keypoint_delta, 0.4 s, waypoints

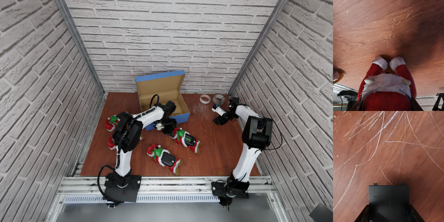R 432 844 565, -22 94 25, 77 1 63, 46. L 81 794 426, 44 88 -16, 35 -1 94, 48. Camera 886, 3 79 61, 100 -4 0

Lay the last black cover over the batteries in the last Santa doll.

R394444405489494497459490513 L500500500499500496502500504
